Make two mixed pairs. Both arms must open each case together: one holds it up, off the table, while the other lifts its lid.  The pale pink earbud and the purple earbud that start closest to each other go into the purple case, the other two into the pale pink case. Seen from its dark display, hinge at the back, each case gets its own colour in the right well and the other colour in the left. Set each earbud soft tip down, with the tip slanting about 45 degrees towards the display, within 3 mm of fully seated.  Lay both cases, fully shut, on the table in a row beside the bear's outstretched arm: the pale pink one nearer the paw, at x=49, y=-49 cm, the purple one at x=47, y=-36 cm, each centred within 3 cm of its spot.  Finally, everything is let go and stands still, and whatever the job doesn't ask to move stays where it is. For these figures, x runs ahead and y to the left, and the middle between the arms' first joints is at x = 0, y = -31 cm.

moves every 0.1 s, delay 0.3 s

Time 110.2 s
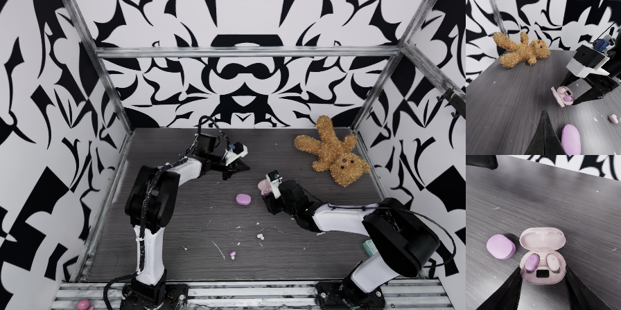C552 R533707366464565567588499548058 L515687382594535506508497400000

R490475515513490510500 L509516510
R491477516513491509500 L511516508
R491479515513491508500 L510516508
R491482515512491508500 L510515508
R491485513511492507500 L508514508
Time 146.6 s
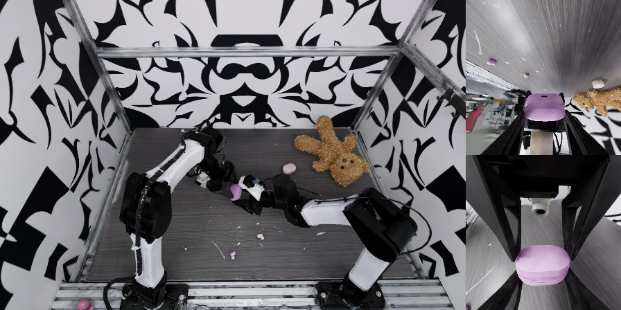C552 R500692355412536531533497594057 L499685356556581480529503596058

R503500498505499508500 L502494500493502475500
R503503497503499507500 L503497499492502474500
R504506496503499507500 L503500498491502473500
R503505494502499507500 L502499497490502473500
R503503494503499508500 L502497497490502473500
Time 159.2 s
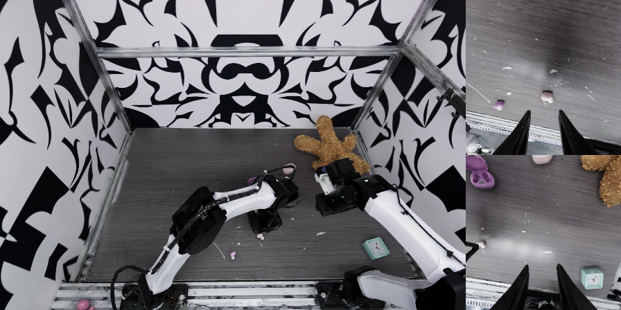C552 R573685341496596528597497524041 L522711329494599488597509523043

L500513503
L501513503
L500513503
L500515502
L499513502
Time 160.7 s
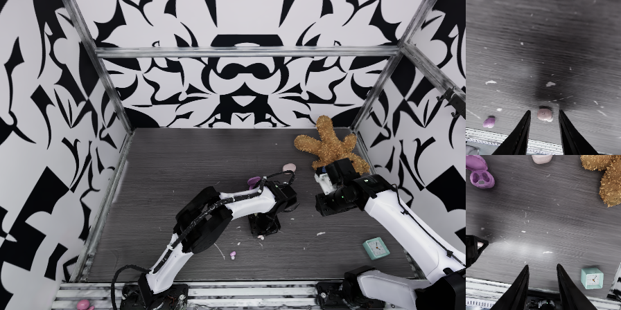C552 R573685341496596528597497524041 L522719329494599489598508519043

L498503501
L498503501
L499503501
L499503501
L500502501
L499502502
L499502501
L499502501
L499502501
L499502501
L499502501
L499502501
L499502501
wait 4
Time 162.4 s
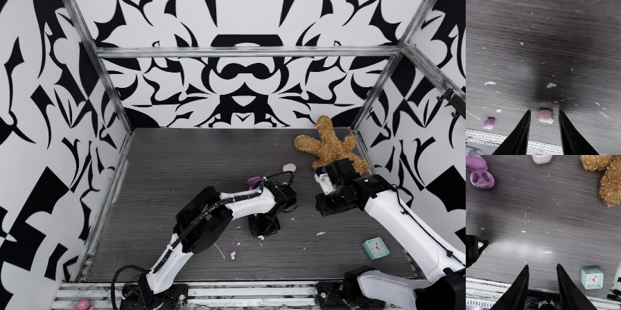C552 R573685341496596528597497524041 L522719329494599489598508519043

L500500500500500500495
L500500500500500500495
L500500500500500500494
L500500500500500501494
L500500500500500500494
L500500500500500500494
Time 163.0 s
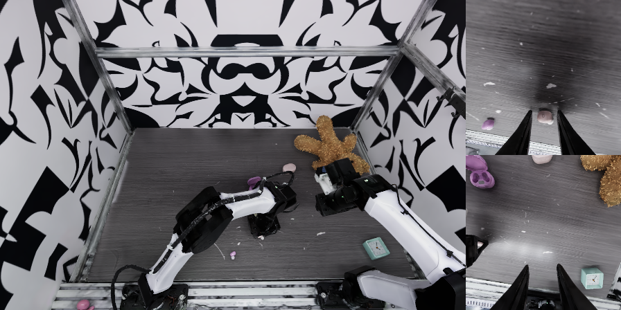C552 R573685341496596528597497524041 L522720329494599489598508519039

L500499500500500500494
L500499500500500500494
L500499500500500500494
L500499500500500500494
L500499500500500500494
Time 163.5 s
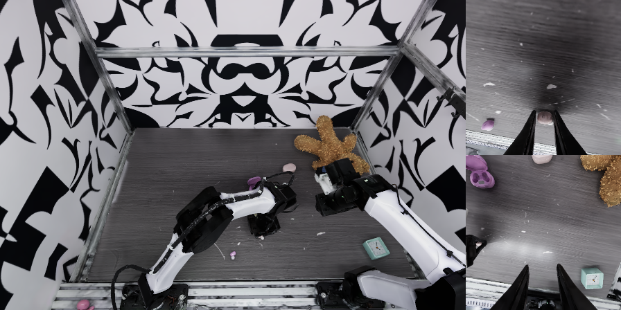C552 R573685341496596528597497524041 L522720329494599489598508519027

L500499500500500500494
L500499500500500500494
L500499500499500500495
L500499500499500500495
L501499499499500500507
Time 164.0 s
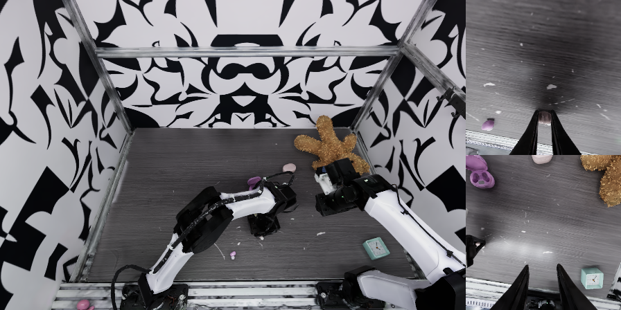C552 R573685341496596528597497524041 L522720329494599489598508519020

hold
L502480502500502498500
L503461505501504496500
L501460512502510491500
L498464517504514486500
L494471519505518483500
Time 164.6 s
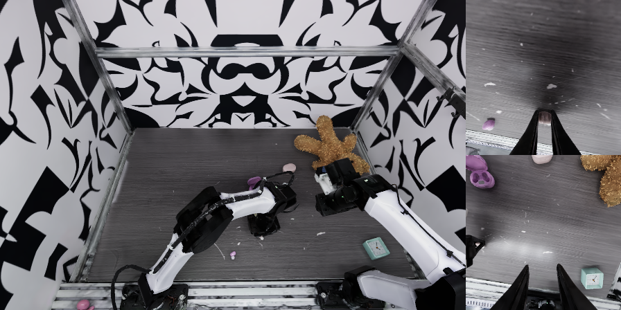C552 R573685341496596528597497524041 L522719329493599489598509518020

L497478520505520481500
L503482521507522479500
L507483522509523478500
L509482523510523477500
L511479525512523476500
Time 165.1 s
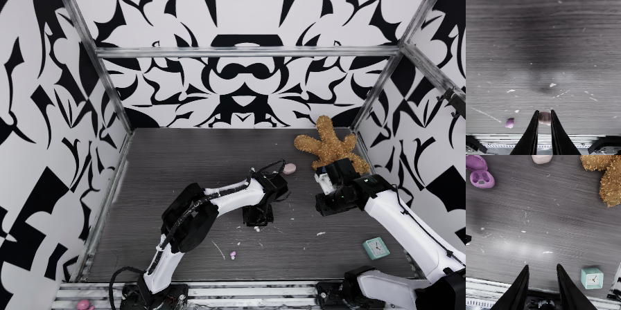C552 R573685341496596528597497524041 L518712335503600492600497501019

L512478526513523475500
L511478525514524476500
L512478526516524476500
L513477526517524476500
L513476527518523476500
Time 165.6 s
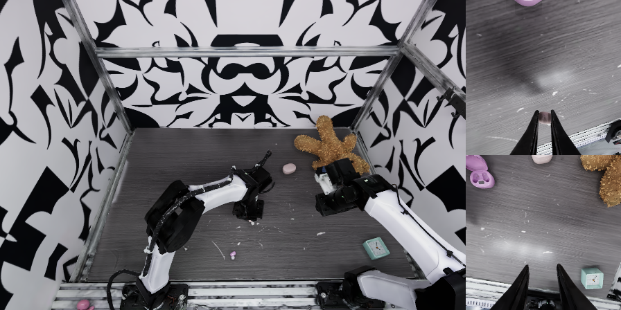C552 R573685341496596528597497524041 L515712342519598496595480477019

L513474528519523475500
L513473528521522475500
L514472528522522476500
L514470528523522476500
L515469529524522476500
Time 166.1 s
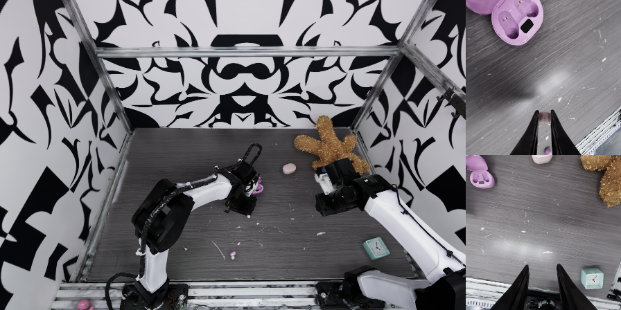C552 R573685341496596528597497524041 L512713349537593501582468452019

L513468529525522476500
L513467529527522476500
L513465529528521476500
L513465529529521476500
L513464529530520477500
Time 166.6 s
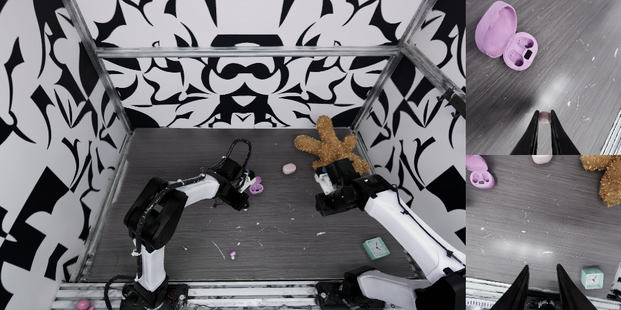C552 R573685341496596528597497524041 L510712357554584507563465431019

L512465529531519477500
L511468527530518479500
L511472524528517480500
L511475521524515483500
L511480515520513485500
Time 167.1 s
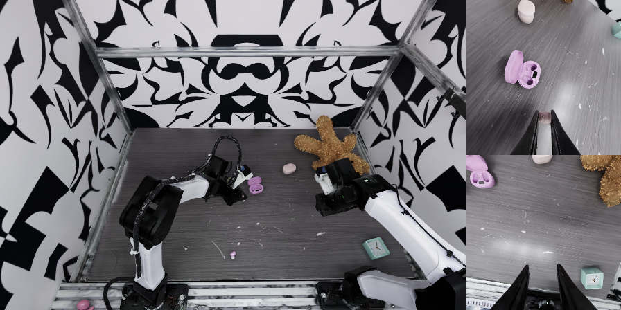C552 R573685341496596528597497524041 L509709365570570514544474414019

L510483512518511487500
L509485511516509488500
L508487511515508489500
L507488512515508489500
L507485510513507490500
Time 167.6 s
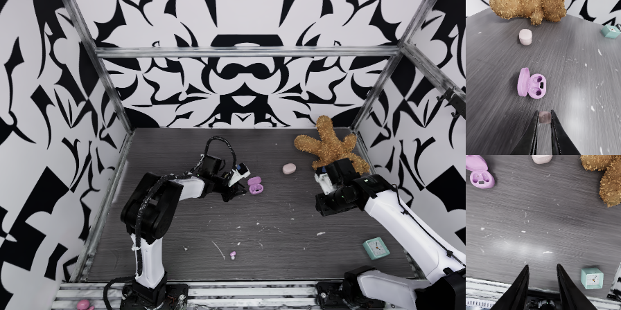C552 R573685341496596528597497524041 L510708371579559518531487406019

L507483507511506491500
L508481505510506492500
L508481504509505492500
L507482504508505493500
L507483504507504493500
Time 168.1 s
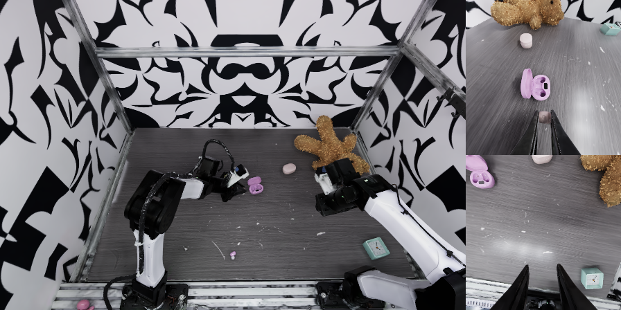C552 R573685341496596528597497524041 L510710373581555519528492404019

L507483504507504493500
L507483504507504493500
L506483503506504493500
L506483503506504493500
L506484503506504493500
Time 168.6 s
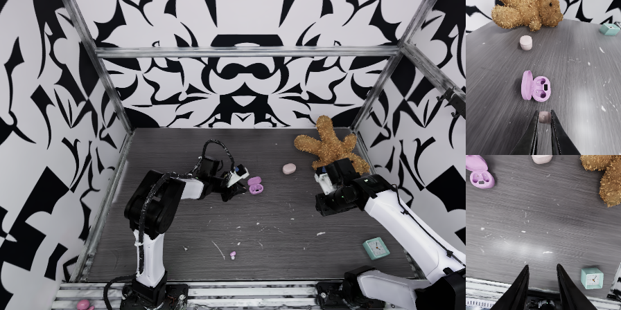C552 R573685341496596528597497524041 L510710373582554520527494404019

L506484503506504493500
L506484503506504494500
L506484503506504494500
L506484503506504494500
L506484503506504494500
L506484503506504494500
L505485504506503494500
L504487504505502495500
L503490503503501497500
L502493502502501498500
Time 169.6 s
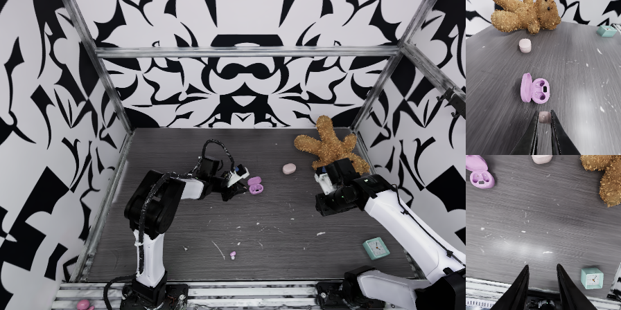C552 R573685341496596528597497524041 L511708373584552519525495403019

L501494501
L501494502
L501495502
L501495502
L501495502
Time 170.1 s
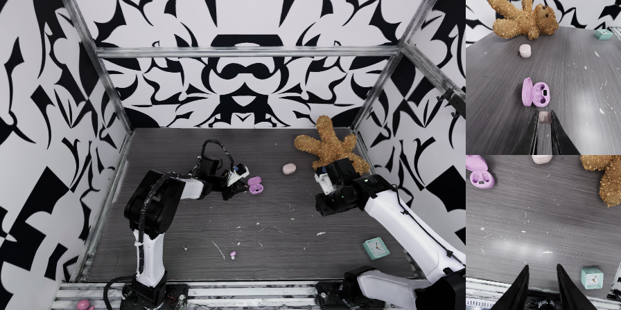C552 R573685341496596528597497524041 L511707373585549519524496403019

L510496506501498498500
L518497509501496497500
L521498510500495497500
L522500512500494498500
L519500514501494499500
L516499516501493499500
L513499515501493499500
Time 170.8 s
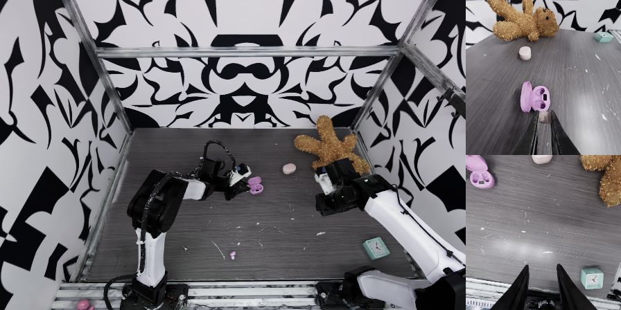C552 R573685341496596528597497524041 L514707374586547519524495403019

L510498512501494499500
L507500511501495499500
L505502510502496500500
L504505510502496500500
L504505509502497500500
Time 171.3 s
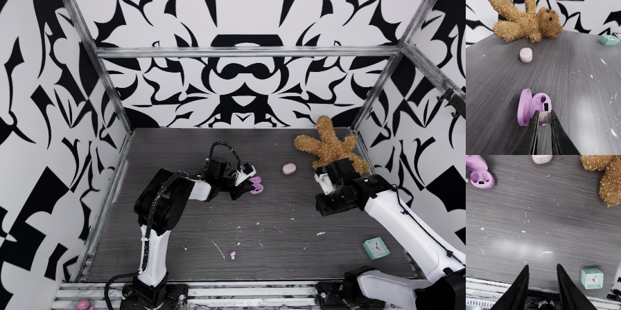C552 R573685341496596528597497524041 L519709375586546522527494404019

L504502509501497500500
L504499508501497500500
L504497508502497500500
L504496508502497500500
L504497508502497500500
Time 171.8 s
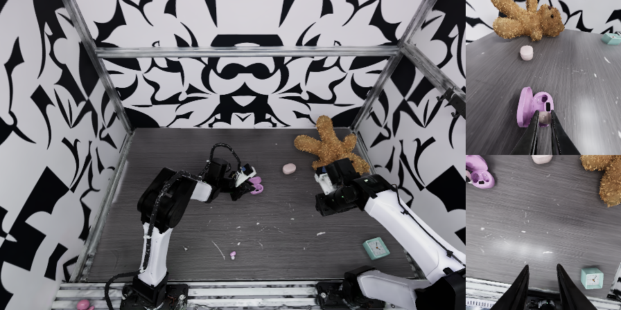C552 R573685341496596528597497524041 L519711376586546522528494404019

L504497508501497500500
L503497508501497500500
L503497508501497500500
L503498507501497500500
L503497507501497500500
L503497507501497500500
L503498507501497500500
L503498507501497500500
L503497507501497500500
L503498507501497500500
L503498507501497500500
L503498507501497500500
L503498507501497500500
L503498507501497500500
L503498506
L503498505
L502499502
hold
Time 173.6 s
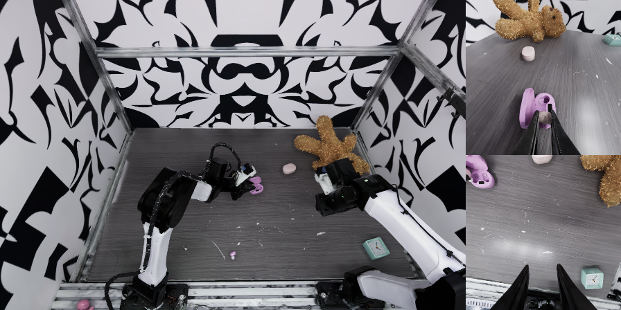C552 R573685341496596528597497524041 L519711377586546524530495405019

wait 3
L501504499
L501507499
L501506499
L501507499
L500506499
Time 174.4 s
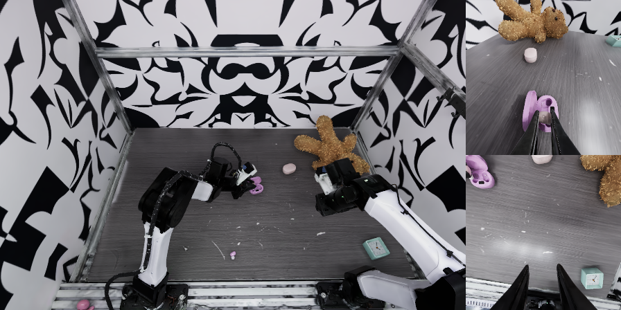C552 R573685341496596528597497524041 L520710378585546526531496405019

L500507499
L500509498
L499506498
L499505498
L499503498
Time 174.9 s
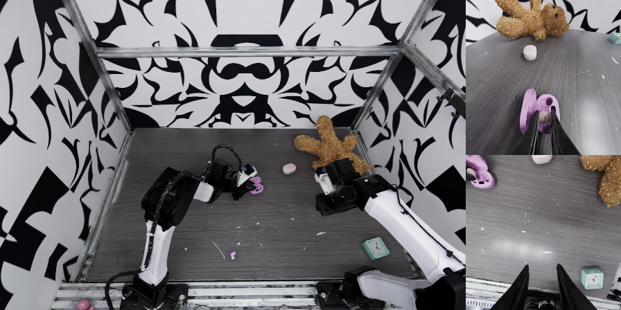C552 R573685341496596528597497524041 L520713378585546525531496405019

L499503497
L499503497
L499503497
L499503497
L499503497
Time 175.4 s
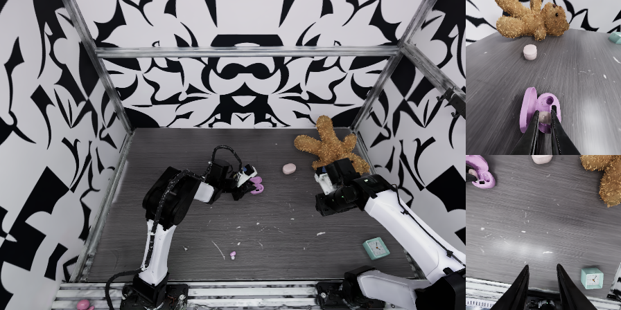C552 R573685341496596528597497524041 L520714379585545526531496405019

L499503497
L499503497
L499503497
L499503497
L499503497
L499502498
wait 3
L499500500500500500514
L499500500500500500508
hold
hold
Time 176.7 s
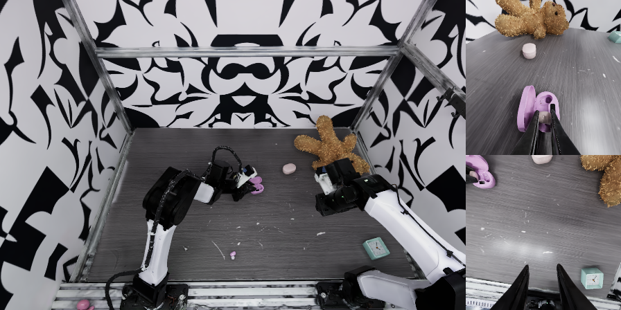C552 R573685341496596528597497524041 L520714378585546525531496405022

hold
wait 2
R487504494498498498500
R473507489497496497500
R463510485495495496500
R461511483495497496500 L500496500
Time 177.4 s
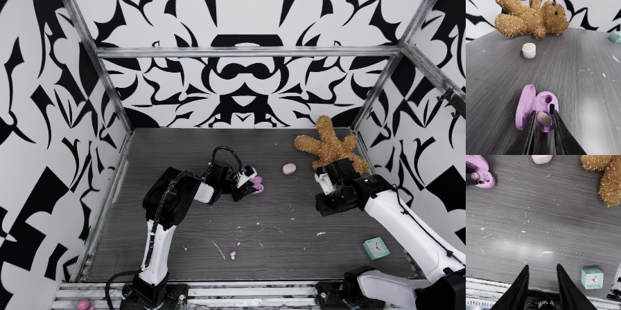C552 R573685341496596528597497524041 L520715378585546525531495405027

R464510484495499495500 L500492500
R465508484495500495500 L500489500
R464508484495500495500 L500485500
R465509483495500494500 L500481500
R466509482495499494500 L500477500
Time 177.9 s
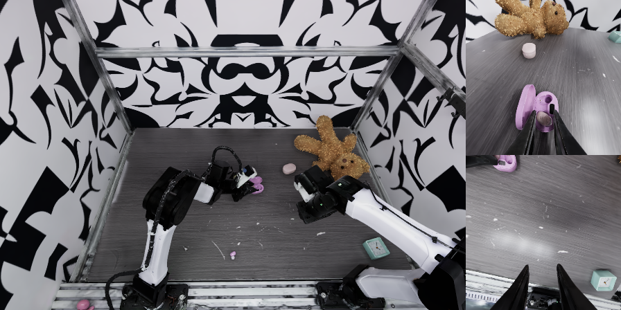C552 R557690336497598522594495534041 L520715378585546525531495405027

R466509482495499494500 L498472500
R467509482495499494500 L496469499
R467509482495499494500 L494468499
R467510481494498494500 L488467497
R467510480494498494500 L481468496
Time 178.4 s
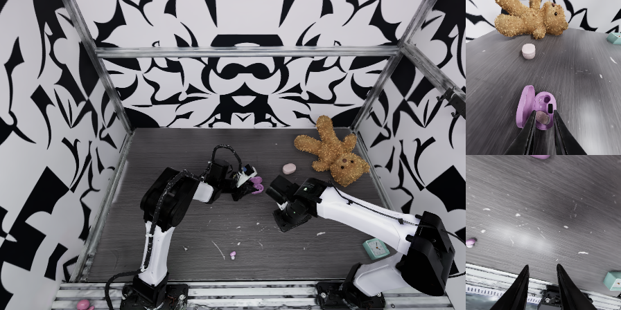C552 R542693330500599516591493540041 L520713377585547525531494405027

R467510479493497494500 L475468496
R467510477493497494500 L475467504501503498495
R467510476492496494500 L476467511502504496495
R468510476492496494500 L478467517502505495494
R469510475491496494500 L479463522504506494494
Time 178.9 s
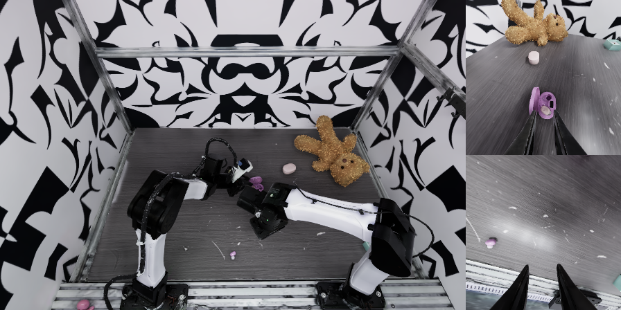C552 R523698325504599511588491546041 L514703378585546527533495406026

R472510476491496493500 L482462521504507494494
R477509477491497493500 L485468517503507495494
R484508478492497493500 L489478511501506496494
R492509480493498493500 L492489506499506497495
R497510482494498493500 L494497503498506497495
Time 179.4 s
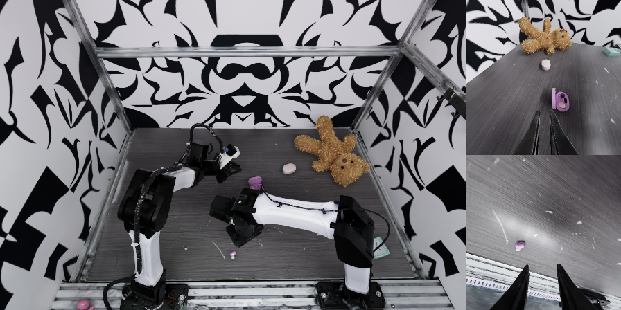C552 R507701320505600506585493552041 L505693387586541529533497406016

R499510484495499494500 L494499503498505497495
R500510486495499494500 L495498503499504498495
R501508487496499495500 L496495503499504498500
R501508487496499495500 L497493504500504498500
R501508487496498495500 L496494504500504498500
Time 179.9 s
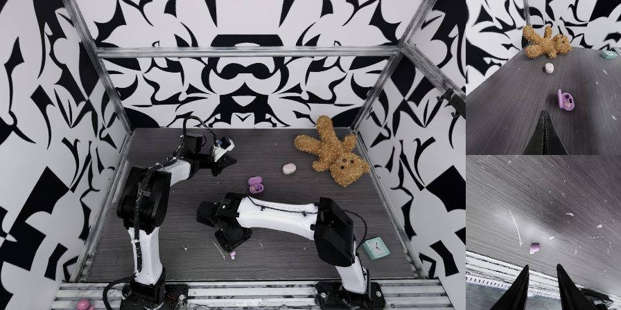C552 R499705316508600501583493555041 L500689392589538527530498405001

R499508487496498495500 L495496504500503498500
R501507488496499495500 L497497502499503498500
R504505489497499495500 L498496500499503498500
R507503489497499495500 L500495499500503498500
R508502490497499495500 L500494499500503498500
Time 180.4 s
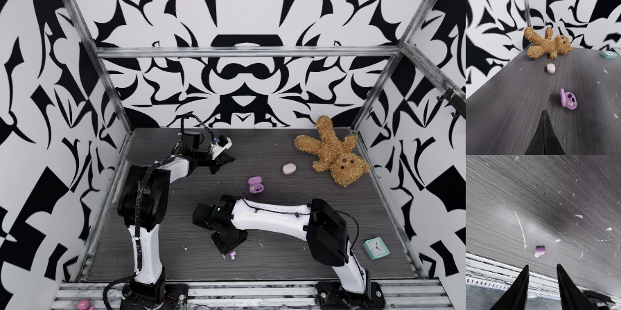C552 R496707315508600499582494556040 L499689394589537527529498404000

R508502490497499495500 L500494499500503498500
R508502490497499495500 L500495499500503498500
R508502490497499495500 L500495499500503498500
R508502490497499495500 L500495500
R507502491498499495500 L500495500
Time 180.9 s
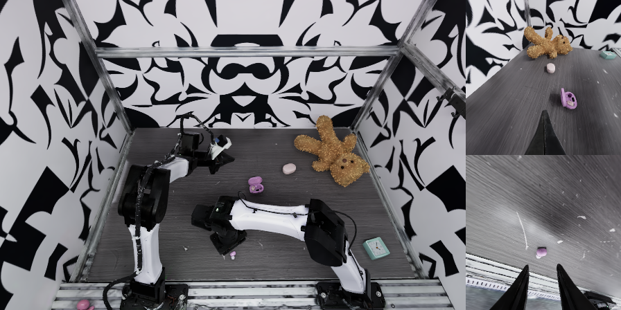C552 R496708315508600499582494557041 L499689394589536526529498404000

R505502494498500497500 L500495500
R503501497 L499495500
R502500499 L499495500
R502500499 L499495500
R502500500 L500497499
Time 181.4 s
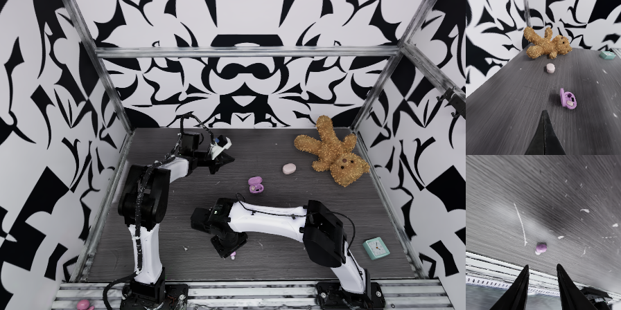C552 R497708313512599497581492558040 L499689394590536526528498404000

L501497499
L500497499
L500497499
L500497499
L500497499
L500497499
L500498500
hold
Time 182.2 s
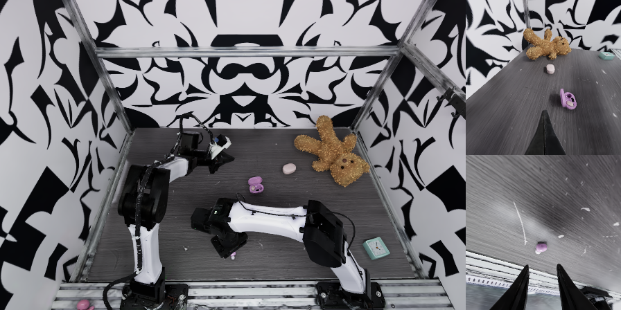C552 R497708312512599496581492557040 L498688394590535525528498404000

hold
hold
hold
hold
hold
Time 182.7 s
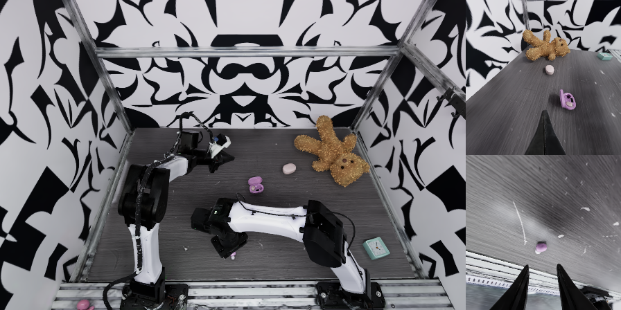C552 R498708312512599496582492557040 L498688394591535524526498404000

hold
R500510500500497499500
R500517501500496499500
R499523502500495499500
R500523502500494500500
R499521502501495500500
R498517502501496501500
R496516503501497501500
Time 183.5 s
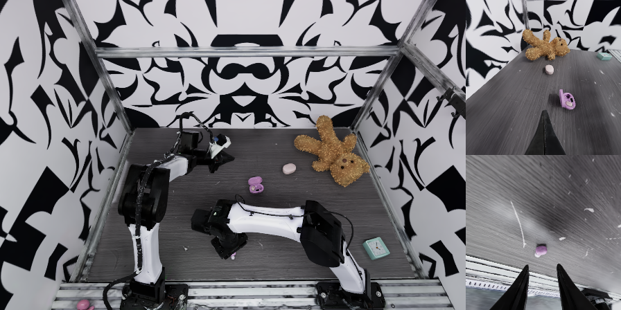C552 R498711312513599496581492559040 L498688394591535524526497404000

R498514503501497501500
R499514502501497500500
R500514501
R499515502
R500514502
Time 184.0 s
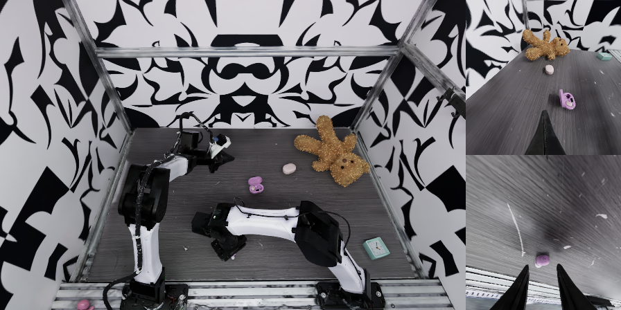C552 R497715312513599496579492560040 L498688394591535524526497404000

R500511502
R501508502
R501507502
R501507502
R501506502
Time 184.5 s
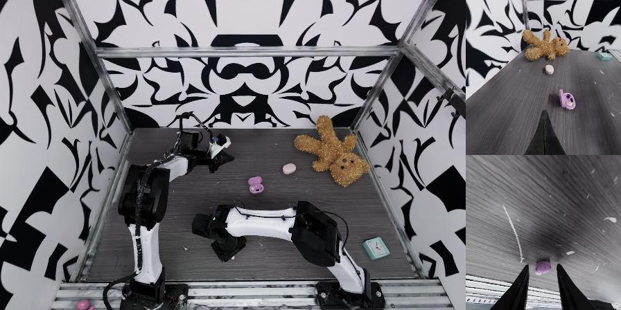C552 R497718312512599496579492561040 L498688394591535524526497404000

R501506502
R501506501
R501506501
R501506501
R501506502
R501506502
R501505502
R501505502
R502505502
